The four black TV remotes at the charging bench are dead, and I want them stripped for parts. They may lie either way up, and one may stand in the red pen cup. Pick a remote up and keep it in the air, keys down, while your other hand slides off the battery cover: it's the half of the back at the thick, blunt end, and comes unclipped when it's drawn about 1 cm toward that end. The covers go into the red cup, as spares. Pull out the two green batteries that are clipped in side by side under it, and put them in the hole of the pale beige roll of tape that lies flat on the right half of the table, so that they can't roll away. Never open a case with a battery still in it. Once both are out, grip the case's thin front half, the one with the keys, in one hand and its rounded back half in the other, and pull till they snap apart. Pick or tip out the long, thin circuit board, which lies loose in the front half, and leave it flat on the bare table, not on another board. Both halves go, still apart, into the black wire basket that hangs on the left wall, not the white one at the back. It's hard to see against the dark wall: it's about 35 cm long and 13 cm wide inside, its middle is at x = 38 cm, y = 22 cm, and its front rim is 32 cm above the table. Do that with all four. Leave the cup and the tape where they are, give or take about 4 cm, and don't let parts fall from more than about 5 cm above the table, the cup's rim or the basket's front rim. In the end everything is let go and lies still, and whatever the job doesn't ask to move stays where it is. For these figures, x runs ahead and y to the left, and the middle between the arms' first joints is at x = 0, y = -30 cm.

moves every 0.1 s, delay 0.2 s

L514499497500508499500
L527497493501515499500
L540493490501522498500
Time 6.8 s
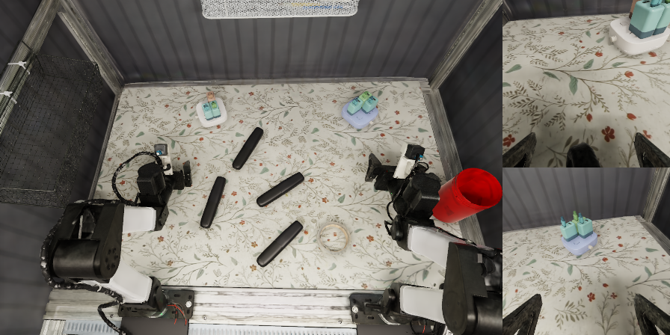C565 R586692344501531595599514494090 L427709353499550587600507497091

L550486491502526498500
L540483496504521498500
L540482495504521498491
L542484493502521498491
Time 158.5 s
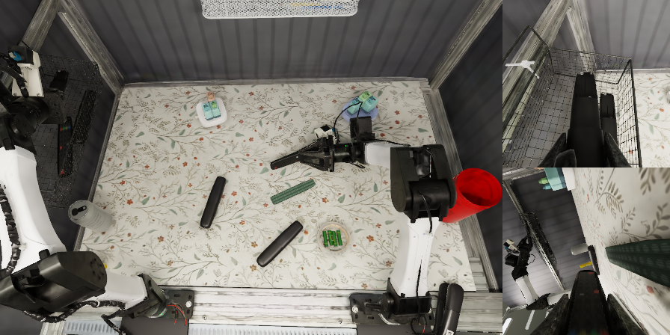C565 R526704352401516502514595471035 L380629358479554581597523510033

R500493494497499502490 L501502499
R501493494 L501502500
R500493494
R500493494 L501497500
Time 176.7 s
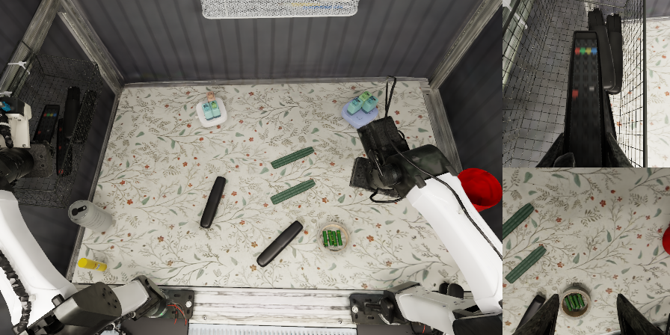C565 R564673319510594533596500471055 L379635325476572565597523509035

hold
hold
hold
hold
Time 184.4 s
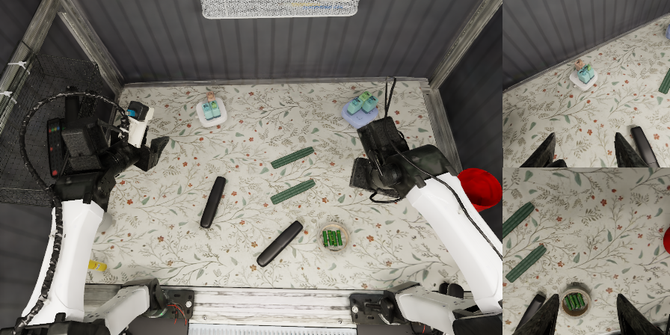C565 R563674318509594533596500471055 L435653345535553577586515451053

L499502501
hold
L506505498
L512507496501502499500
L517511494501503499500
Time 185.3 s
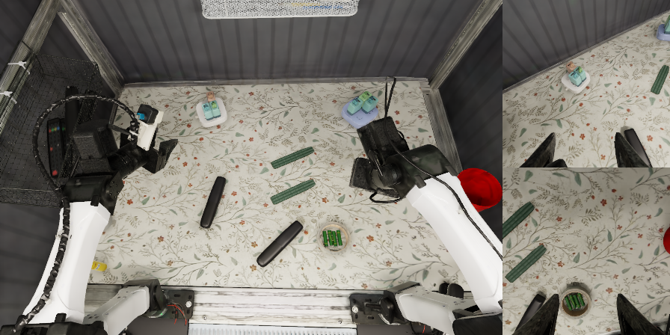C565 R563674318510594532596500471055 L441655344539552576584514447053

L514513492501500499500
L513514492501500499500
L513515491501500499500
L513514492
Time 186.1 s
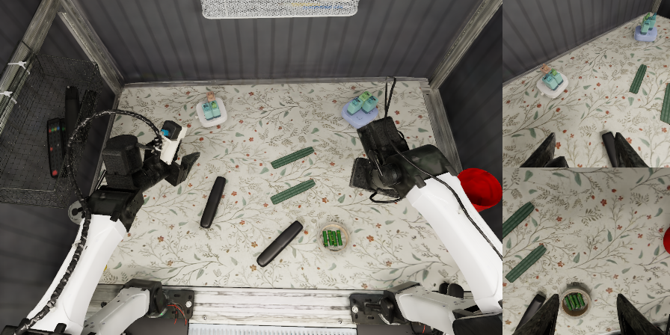C565 R563674318510594532596500471055 L454662338548550572579510440053

L512514492502499499500
L512513492
L512512493502498499500
L511513493502498499500
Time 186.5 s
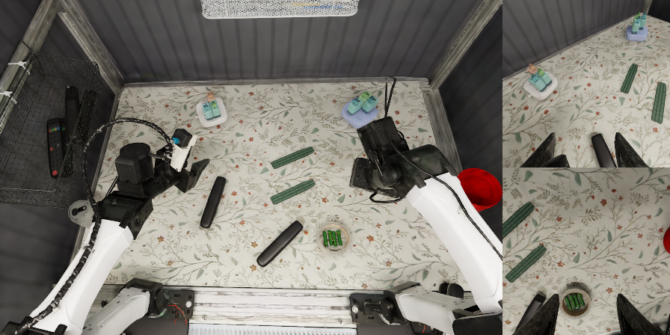C565 R563674318510594532596500471055 L460666336552549570577509437053

L510514493501498499500
L510514493501498499500
L511513493502498499500
L511513493502498499500
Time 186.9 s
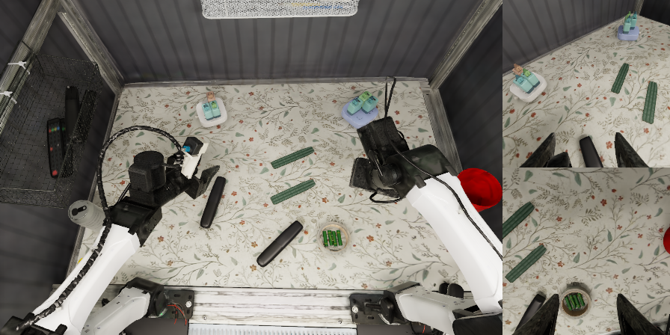C565 R563674318510594532596500471055 L465670333555548569576507435053

L511513493502498499500
L510512493502498499500
L510513493501498498500
L510514493
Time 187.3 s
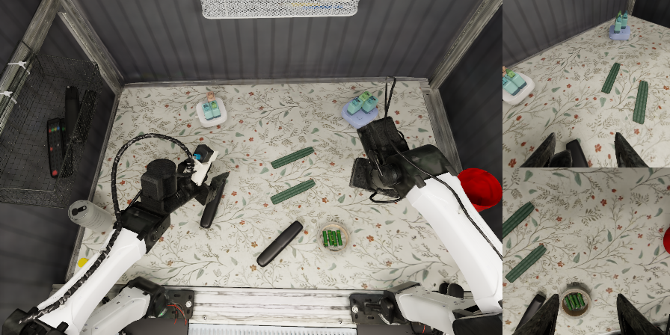C565 R563674318510594532596500471055 L471673330558546567574506433053

L510515493501498499500
L510517493501498499505
L509519494500498499505
L509519494
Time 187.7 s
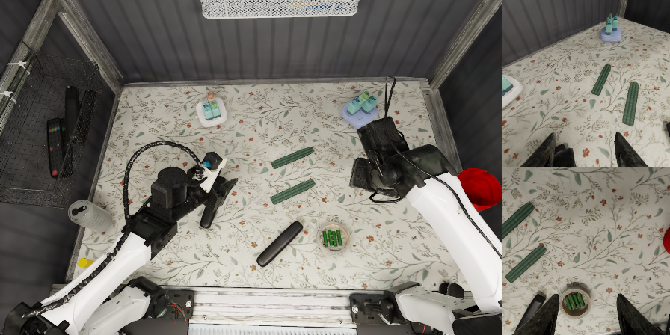C565 R563674318510594532596500471055 L478676326561544566572505430055

L510517493500497499500
L510517493501497499500
L509517493501497499500
L508517493501497500500
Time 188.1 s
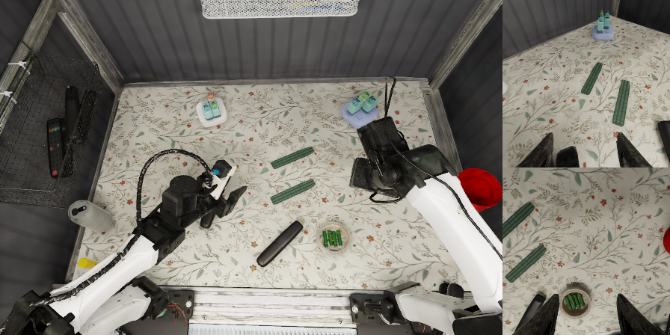C565 R563674318510594532596500471055 L483680323563544564570504429058

L508516493501497499500
L508516493501497499500
L508517492501497499500
L507517492500497499500
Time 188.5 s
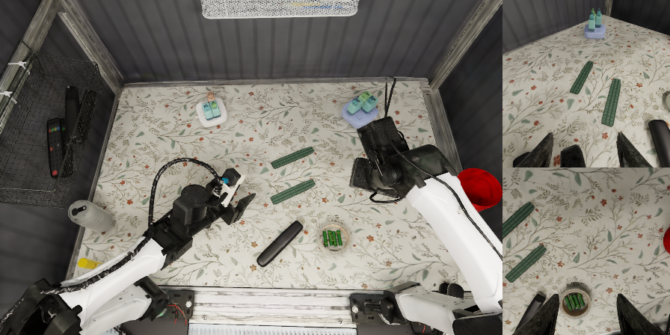C565 R563674318510594532596500471055 L488684319565543563568503427058

L507516492501496499500
L507515492501496499500
L507516491501496500500
L505516491501496499500
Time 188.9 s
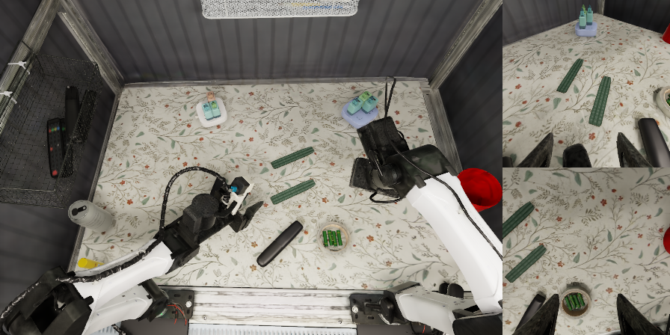C565 R563674318510594532596500471055 L493688315568542560566501425058

L504516491501496499500
L503515491501496499500
L502512493501496500500
L500510494501495500500
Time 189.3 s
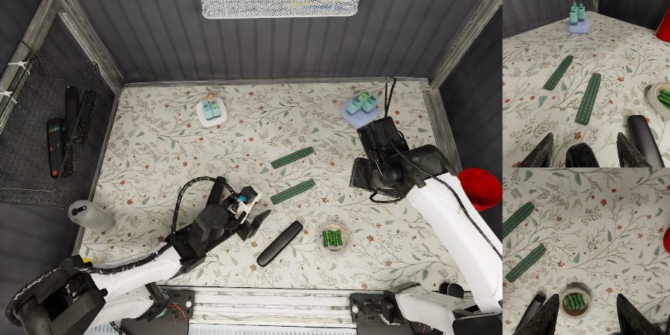C565 R563674318510594532596500471055 L498692311569542559565500424058

L496508498501495500500
L494509498501495500500
L493510498501495501500
L495512495500496501500
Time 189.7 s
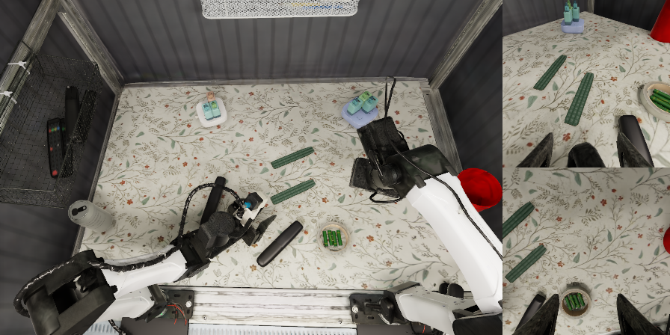C565 R563674318510594532596500471055 L501693308570540559565499424058

L495512495500496502500
L495512495500496502500
L493511497500496502500
L491510499500496502500
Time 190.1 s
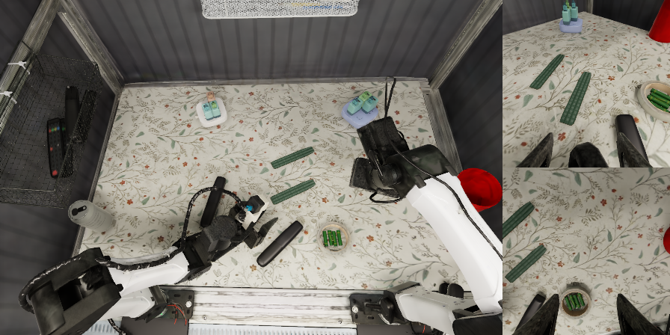C565 R563674318510594532596500471055 L502694307570540559564499424058

L490509501500495502500
L490508501501496502500
L490509501500496502500
L490509500500496502500
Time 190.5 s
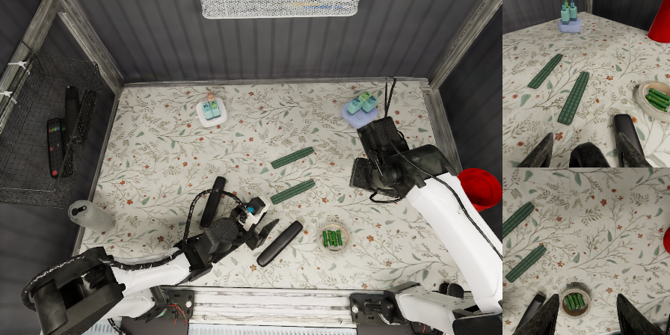C565 R563674318510594532596500471055 L503695306570539559565499424058

L491508500500497502500
L495504501
L498501501
hold
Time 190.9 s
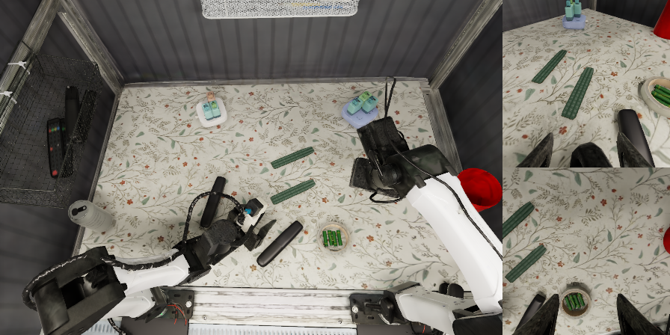C565 R563674318510594532596500471055 L501697306568541561567500425058

hold
hold
L503504494
L507508489
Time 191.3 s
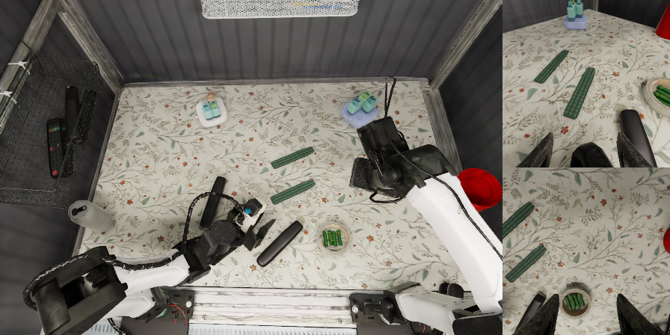C565 R563674318510594532596500471055 L500697306568540562567500426058

L509511484
L509511484
L507508485
L507506485500498498500
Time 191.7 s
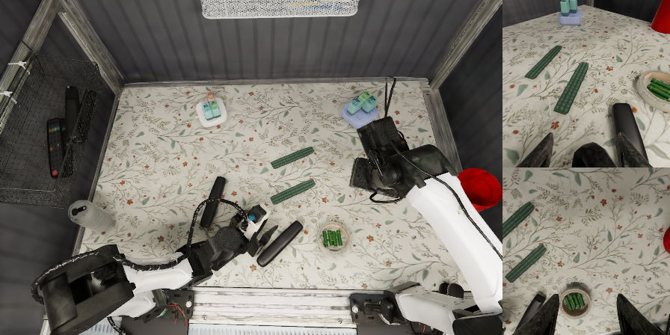C565 R563674318510594532596500471055 L502700302568542560566501425058

L505505485500498497500
L504505485500498497500
L502506484500497498500
L502506483500497498500
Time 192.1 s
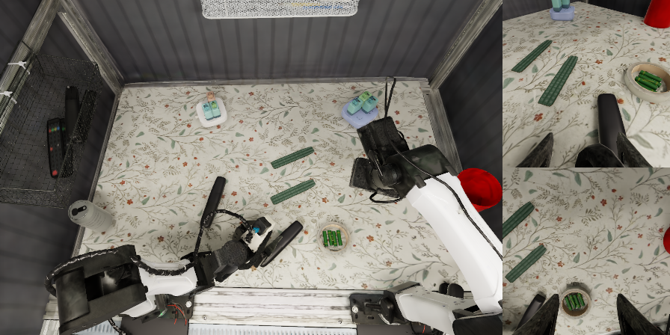C565 R563674318510594532596500471055 L505703296569542559565501424058

L501505484500497498500
L498504486500497499500
L497503491500496499500
L497502492500497499500
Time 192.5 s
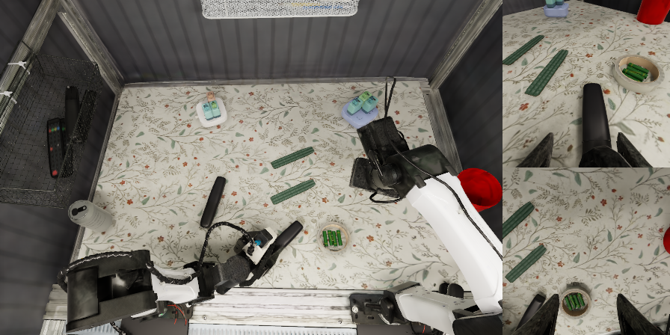C565 R563674318510594532596500471055 L506705289570541559564500423058

L497502494500497499500
L496504493
L496503495
L496503495
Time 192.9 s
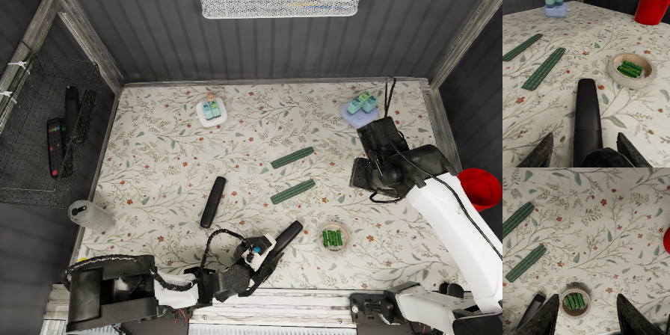C565 R563674318510594532596500471055 L505706286570540560565500424058

L497503495
L497503495
L497503497
L496503499
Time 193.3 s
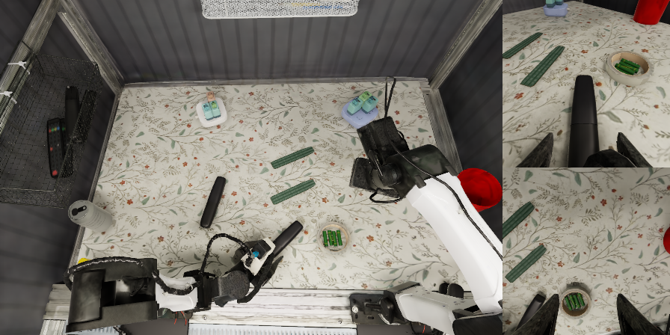C565 R563674318510594532596500471055 L505706284570539560566499424058

L497503500
L497503500
L498503500
L498503500
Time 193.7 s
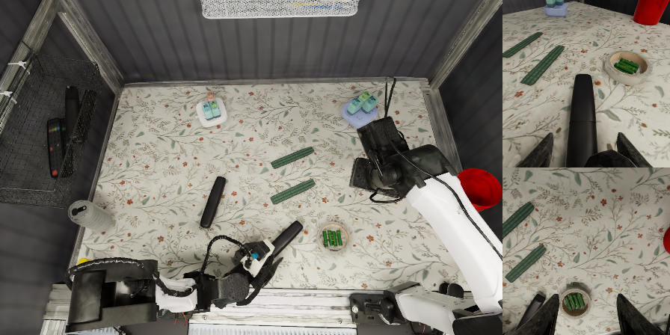C565 R563674318510594532596500471055 L505706283569539561566499425058

L498503500
L498503500
L498503500
L499503500
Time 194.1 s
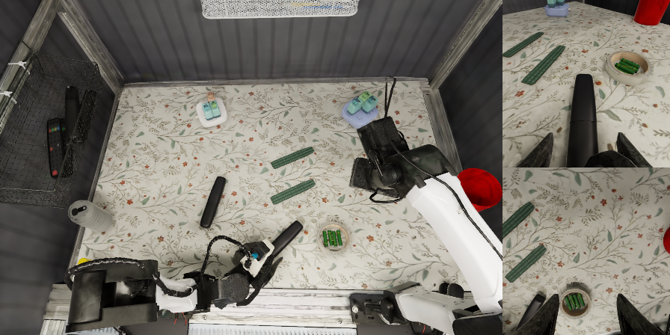C565 R563674318510594532596500471055 L505706283569539561567499425058

L499502500
hold
hold
hold
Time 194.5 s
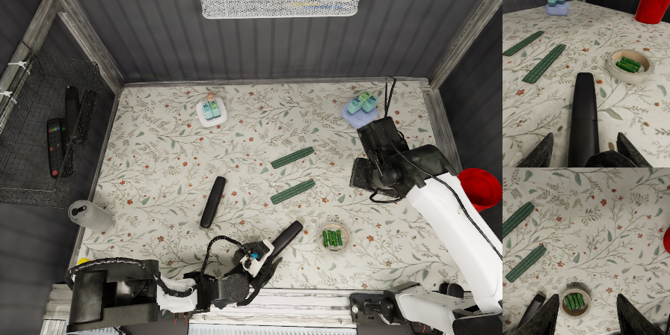C565 R563674318510594532596500471055 L504707283569540561567500425058

L502506503
L505511505
L507512506
L510505506
L514496507501501494500
L515493507501501493500
